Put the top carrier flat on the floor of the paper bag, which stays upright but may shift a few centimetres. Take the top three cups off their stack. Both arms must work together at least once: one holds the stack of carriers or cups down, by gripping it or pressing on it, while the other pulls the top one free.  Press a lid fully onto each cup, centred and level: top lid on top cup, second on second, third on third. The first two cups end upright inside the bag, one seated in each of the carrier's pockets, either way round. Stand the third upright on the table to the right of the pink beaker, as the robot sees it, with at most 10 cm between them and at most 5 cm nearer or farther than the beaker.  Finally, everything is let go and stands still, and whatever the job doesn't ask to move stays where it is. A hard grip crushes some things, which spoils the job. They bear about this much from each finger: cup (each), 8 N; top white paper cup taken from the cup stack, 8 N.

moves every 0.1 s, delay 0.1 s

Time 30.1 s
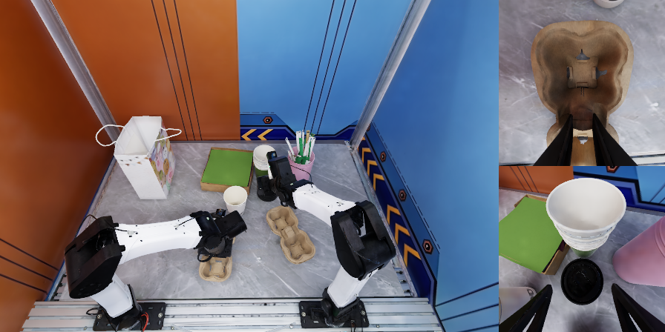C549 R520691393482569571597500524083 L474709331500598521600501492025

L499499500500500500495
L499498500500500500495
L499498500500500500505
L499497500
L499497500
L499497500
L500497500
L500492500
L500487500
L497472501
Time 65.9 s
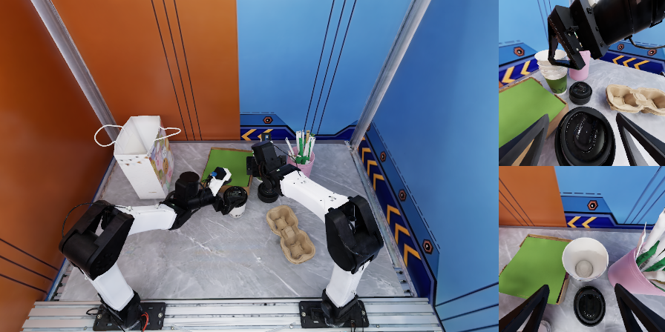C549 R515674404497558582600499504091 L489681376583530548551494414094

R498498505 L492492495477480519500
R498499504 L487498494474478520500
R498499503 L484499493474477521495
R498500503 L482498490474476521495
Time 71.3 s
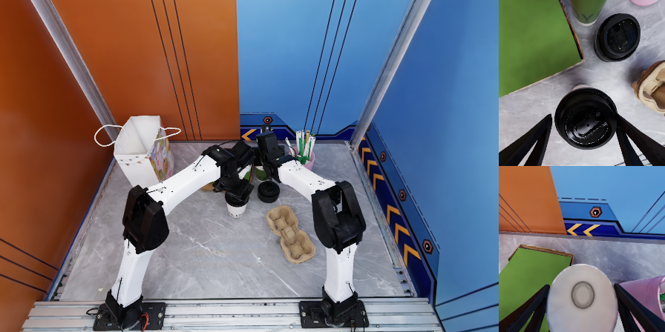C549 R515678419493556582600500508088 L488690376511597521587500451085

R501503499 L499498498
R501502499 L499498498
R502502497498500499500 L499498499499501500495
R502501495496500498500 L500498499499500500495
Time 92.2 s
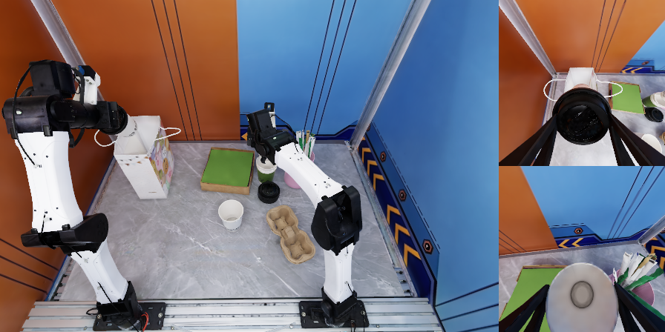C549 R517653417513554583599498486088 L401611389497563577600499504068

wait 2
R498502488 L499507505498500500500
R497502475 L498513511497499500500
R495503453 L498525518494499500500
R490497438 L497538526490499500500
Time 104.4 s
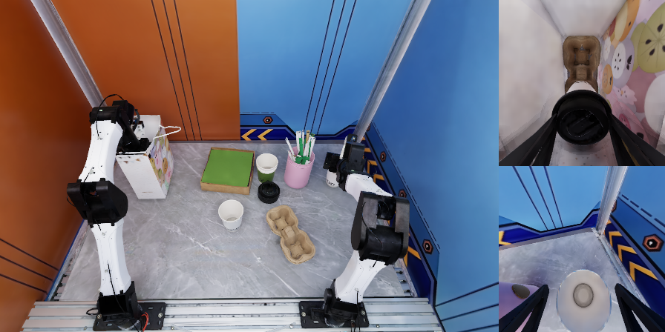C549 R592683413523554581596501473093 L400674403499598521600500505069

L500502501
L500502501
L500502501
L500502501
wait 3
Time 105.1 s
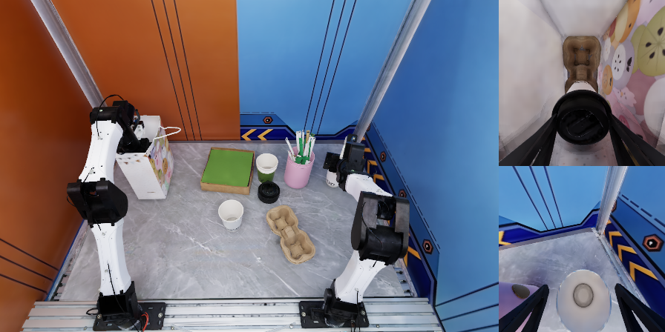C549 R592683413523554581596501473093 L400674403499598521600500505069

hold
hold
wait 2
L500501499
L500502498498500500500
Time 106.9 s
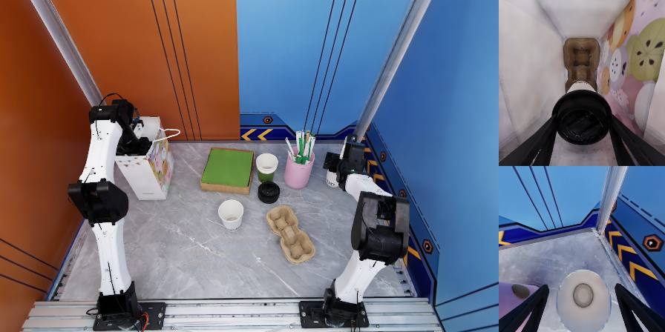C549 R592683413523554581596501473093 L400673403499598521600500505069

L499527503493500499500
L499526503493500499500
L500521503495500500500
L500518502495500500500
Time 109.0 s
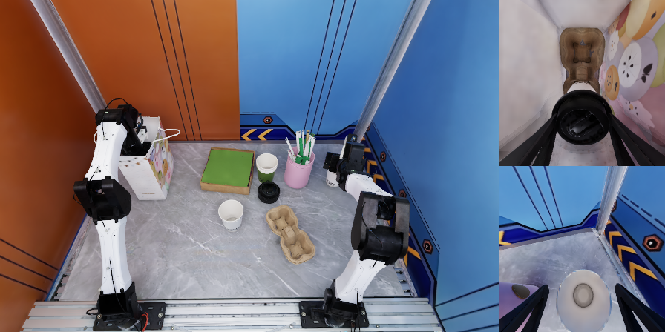C549 R592683413523554581596501473093 L400680404499599514600500505069

L500509501
L500503503502500500500
L500496504504500500500
L500496503504500500500
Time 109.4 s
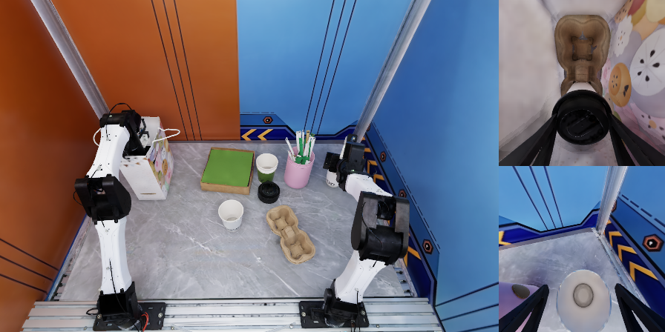C549 R592683413523554581596501473093 L400686403500600510600500505069

L500496503503500500500
L500496503503500500500
L500496503503500500514
L501496503503500500507
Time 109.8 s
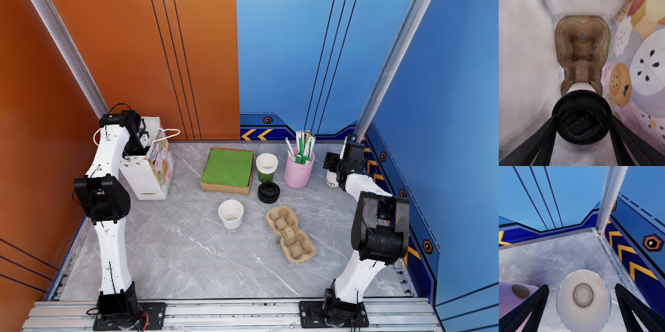C549 R592683413523554581596501473093 L400686403499599511600500505071

L500496503
L501498501
L502497500
L502497500
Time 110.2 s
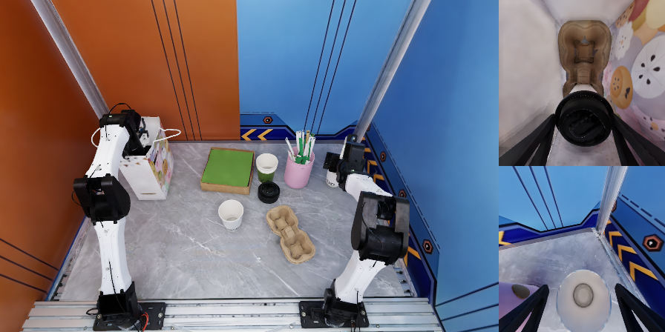C549 R592683413523554581596501473093 L399686404498599512600502505076

L502497499
L502497499
L502497499
L502497499
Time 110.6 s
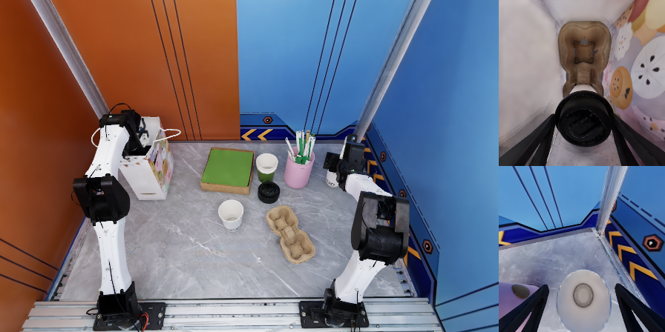C549 R592683413523554581596501473093 L399686404498599513600501505076

L502498499
L502495500
L502491500502500499500
L501486501503500499500
L499481502504500500500
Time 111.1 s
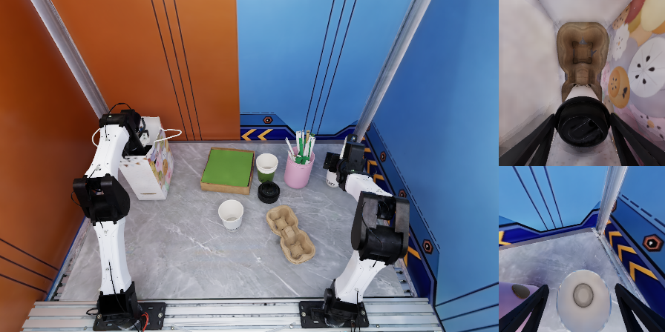C549 R592683413523554581596501473093 L400685404499599513600500505076

L498479502504500501500
L497482502504499502500
L497493500
L497499499
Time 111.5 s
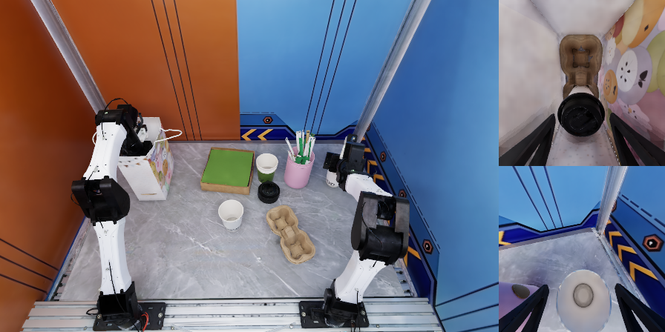C549 R592683413523554581596501473093 L400680405500598518600499505076

L497499499
L497499499
L496499499
L497499499
L497499499
L498499500
L498499500
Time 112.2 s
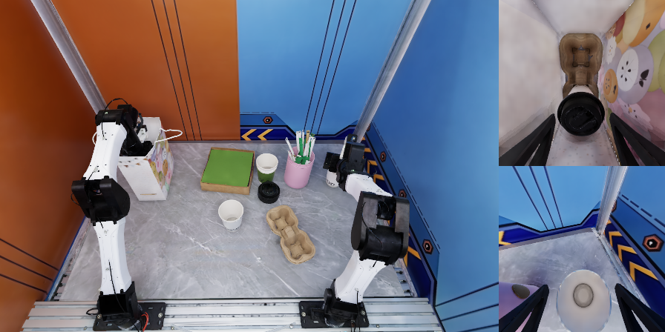C549 R592683413523554581596501473093 L400680404500599517600499505076

L498499500
L498499501
L498499501
hold
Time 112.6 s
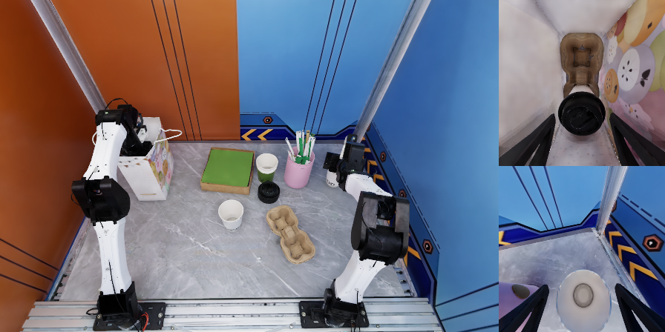C549 R592683413523554581596501473093 L400680404499599517600500505076

hold
hold
hold
L500500501500500499495
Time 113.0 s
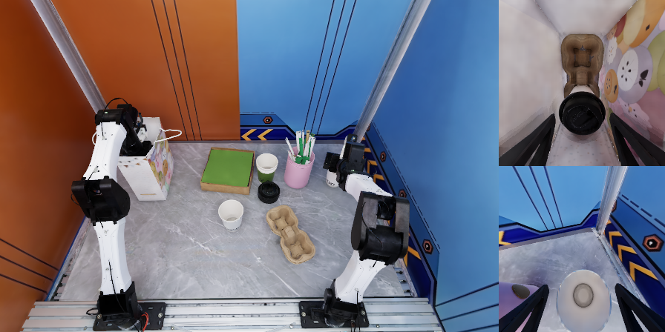C549 R592683413523554581596501473093 L400679404499598517600500505076

L500499500500501499495
L500498500501501499490
L500500500500501499490
L501489500503500499490
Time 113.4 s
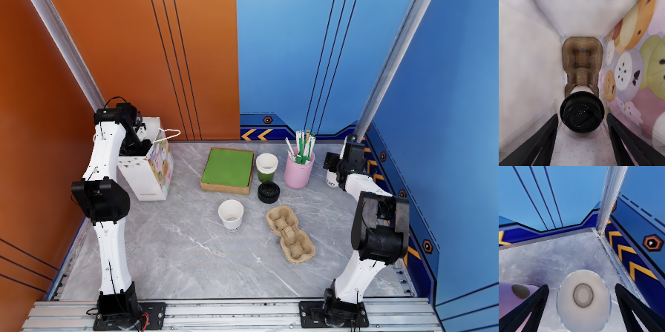C549 R592683413523554581596501473093 L400678405499598519600500505066

L501477500507501500490
L500459500513501500490
L500442499518501500490
L500428496523501500490
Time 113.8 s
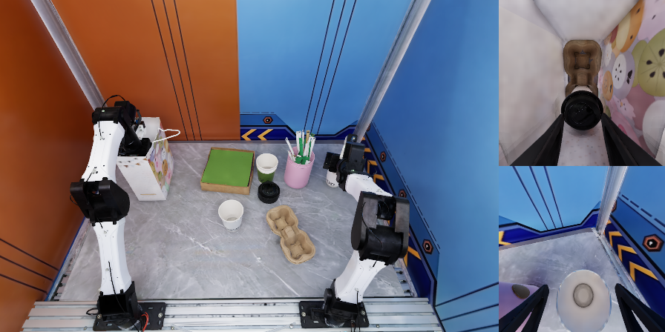C549 R592683413523554581596501473093 L400674405498597523600501505050

L500423493525501500490
L500428489524501500490
L501434488522501500494
L507450483518503499500
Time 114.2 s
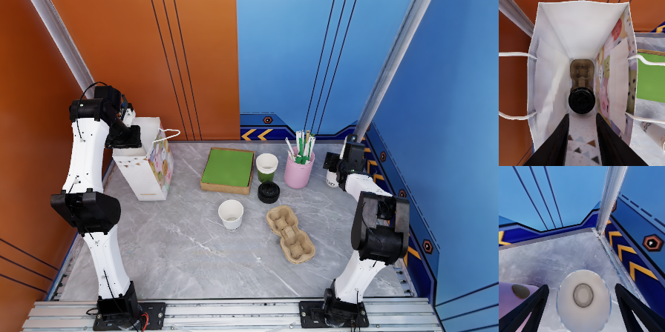C549 R592683413523554581596501473093 L400651401497590544600501505036

L513461478515506499500
L524477468510509499500
L533482463510512499500
L543491461508515499500
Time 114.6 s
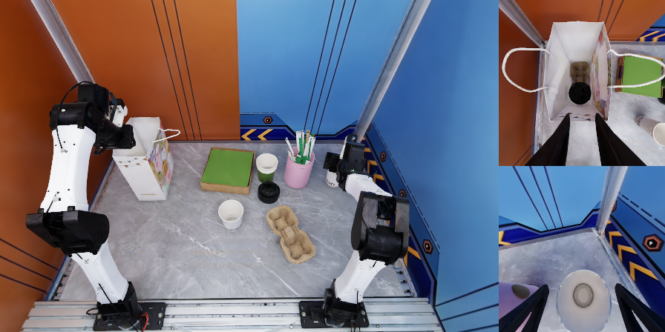C549 R592683413523554581596501473093 L404642390498585552600500503035

L549497462507517499500
L553503470506516499500
L556509477505515499500
L562514488506513498508
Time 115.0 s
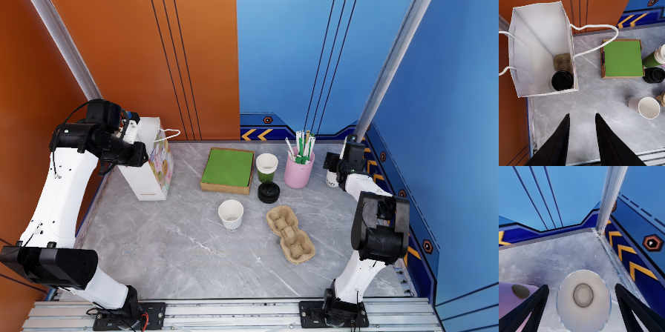C549 R592683413523554581596501473093 L420643375508584553599500486035

L564518496506510498508
L568520506507508497512
L570520514508506497508
L572521519509504496510
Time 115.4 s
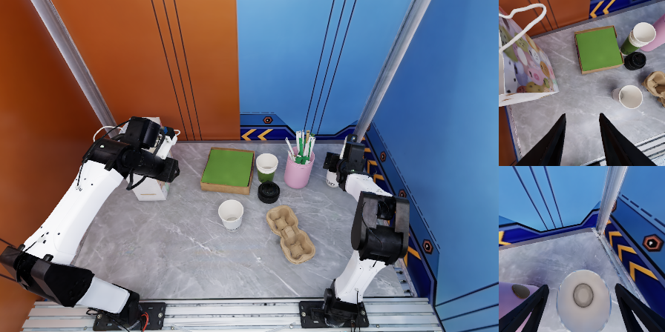C549 R592683413523554581596501473093 L442651370517584551595500469048

L573525522508504496507
L574530523507504497510
L575529522507504497507
L576528522507504496511
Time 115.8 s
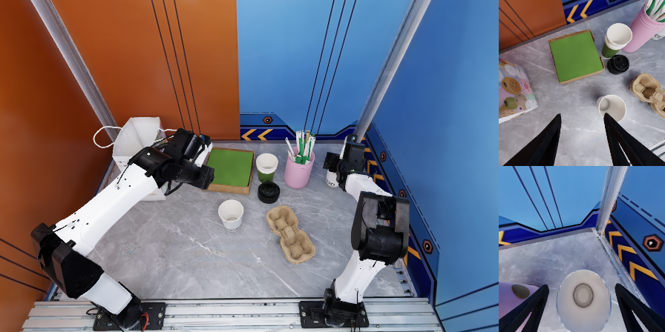C549 R592683413523554581596501473093 L467660372523582552592500460061

L577526521507504495507
L575523522508504494509
L575519523509504494506
L568521524508504494507
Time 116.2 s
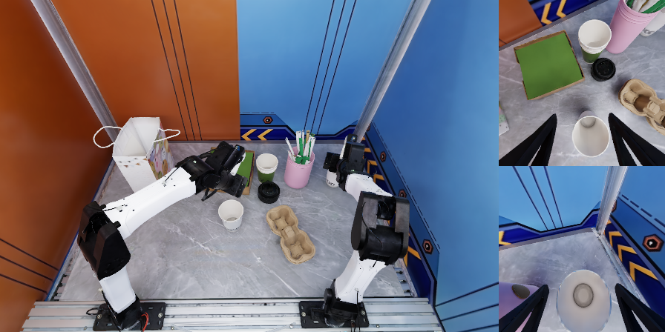C549 R592683413523554581596501473093 L490672376527582551588501453073

L562524526507503494500
L550529528506502495500
L543532530505501496500
L536533530505500496500
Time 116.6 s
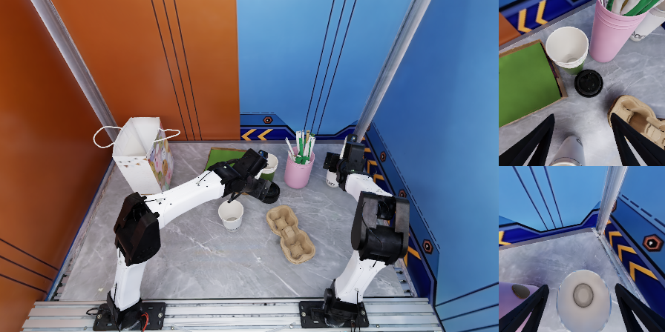C549 R592683413523554581596501473093 L508683381531580552586501449078

L532533530505500496500
L525526524504500497500
L520517520504500497500
L513506514504500497500
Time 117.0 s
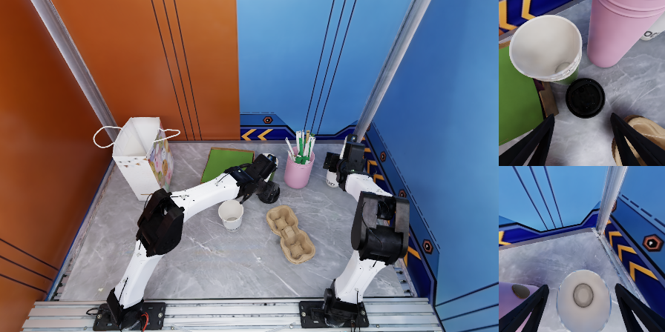C549 R592683413523554581596501473093 L516695388531579553586501448078

L509499510504500496500
L506498508504500497500
L506499507503500497500
L505500506503500498500
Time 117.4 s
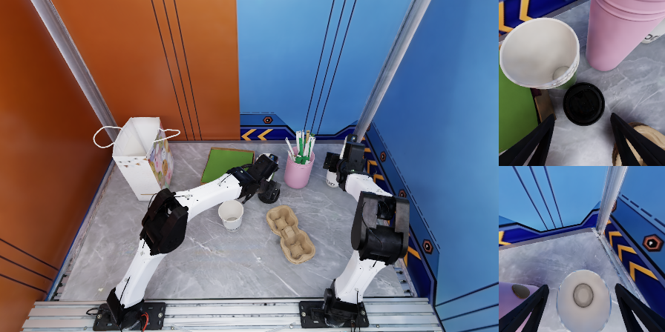C549 R592683413523554581596501473093 L518695390532578554586500448078

L504500506503500498500
L503501505
L502503504
L501505501
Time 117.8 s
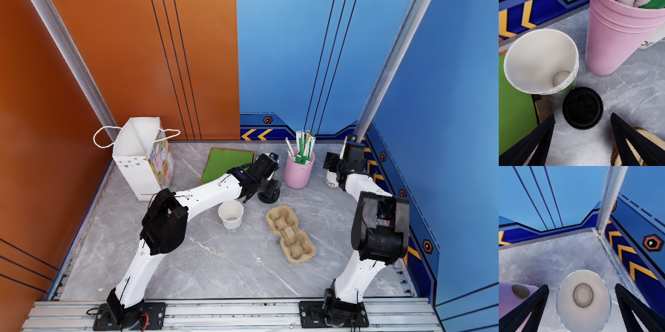C549 R592683413523554581596501473093 L519694391534576556586499449078

L499506500
L498505499
L498503499
L499503498
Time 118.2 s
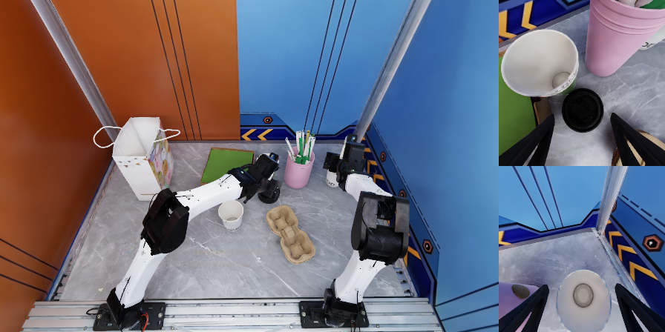C549 R592683413523554581596501473093 L519695392534575556586499449078

L499502499
L499502499
hold
hold
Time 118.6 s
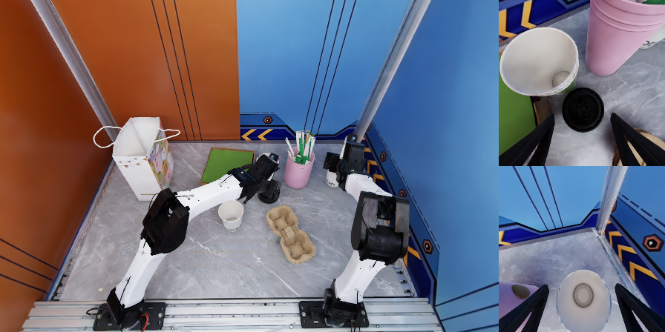C549 R592683413523554581596501473093 L519695391534576556586500449078

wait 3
L502504502
L504509504
L506517507499500500505
L509521509500500500505
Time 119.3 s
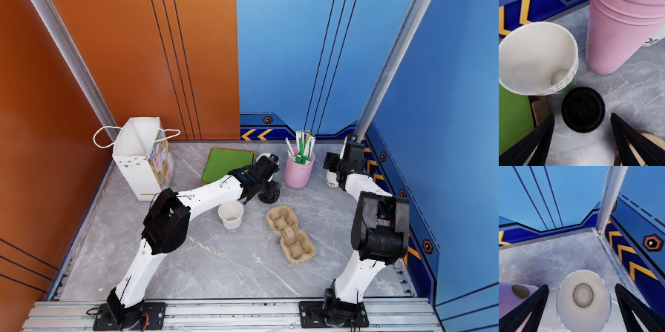C549 R592683413523554581596501473093 L519698391533577555586500448080

L509517509
L509509508
L508499507503500497500
L506501505
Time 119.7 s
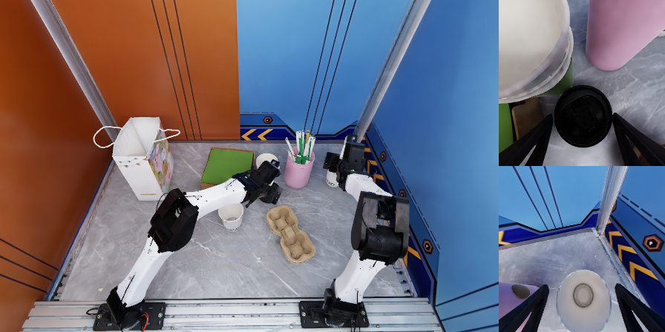C549 R592683413523554581596501473093 L520705393532578555586501448083

L504501504
L503501503
L503501502
L502501501
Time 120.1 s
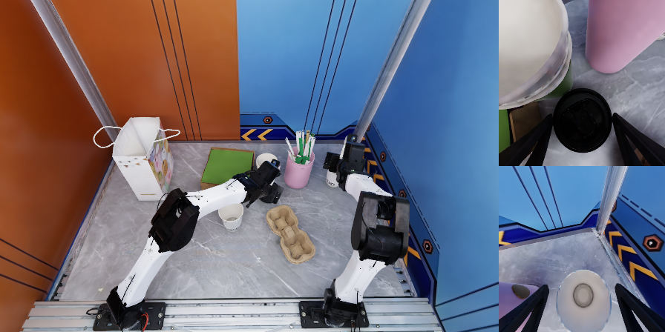C549 R592683413523554581596501473093 L521705393533576556586501448083

L502501501
L502501501
L502501501500500499495
L501501501500500500495
L501501500499500500490
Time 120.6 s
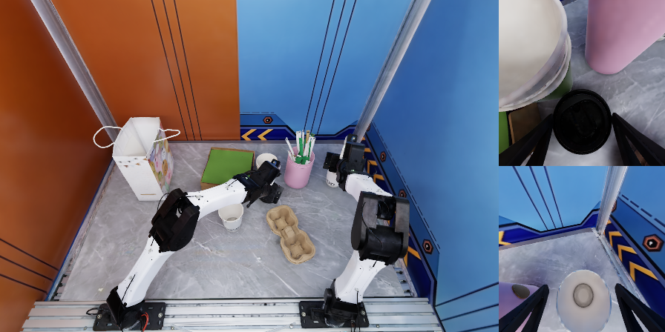C549 R592683413523554581596501473093 L521705394533576556586500448080

L500501499499500500490
L499501499499500500490
L499500498499500500490
L499500498499500500495
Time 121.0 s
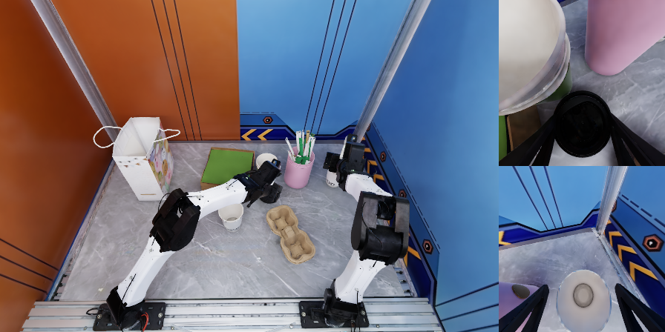C549 R592683413523554581596501473093 L522706394533576556586500449070

L499500498499500500490
L499500498499500500495
L499500498499500500495
L499500498499500500495
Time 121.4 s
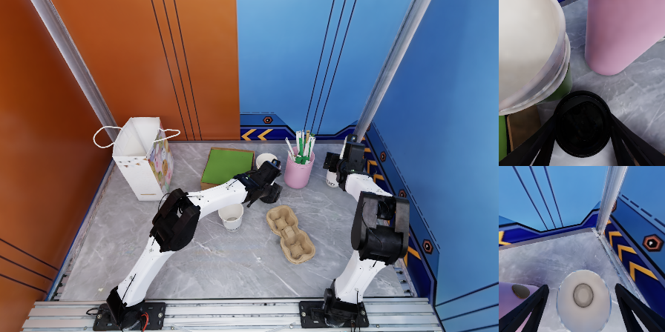C549 R592683413523554581596501473093 L522706394533576556586500449069

L499500498499500500505
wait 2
L499495498
L499491497
L500481493
L500471490
L498457483
L498443477
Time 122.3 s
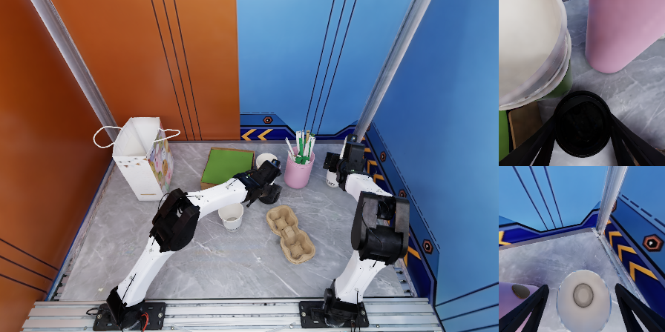C549 R592683413523554581596501473093 L521705393532578554586501449069

L493422475503501497500
L487407477505500495500
L475412475506501495500
L466427471506503495500
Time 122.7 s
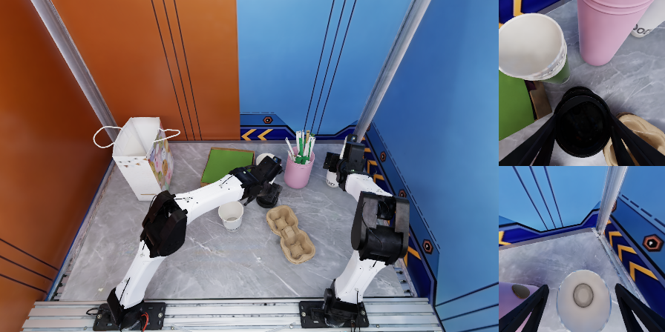C549 R592683413523554581596501473093 L518690384532580551585501447069

L457456462504507497500
L454477458503511498500
L455486458504513497500
L458483462506514494500
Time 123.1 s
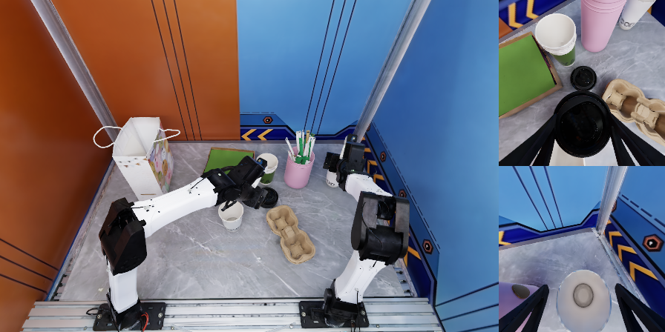C549 R592683413523554581596501473093 L502681368533582547581501442069

L463479467508513492500
L466477470509512491500
L471480475509510492500
L473485479508508493500
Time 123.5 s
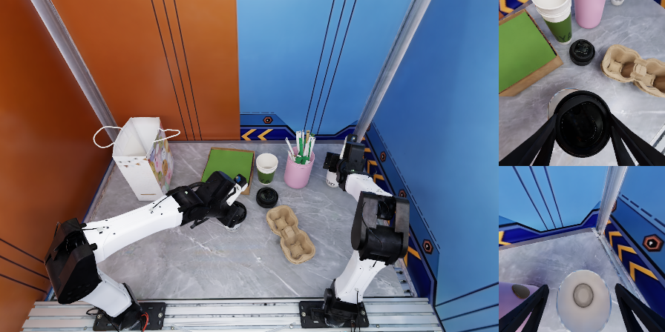C549 R592683413523554581596501473093 L486682354539582542574499433069

L482487488507505494500
L489488495507503494500
L498486502507502494500
L501486505507501495500
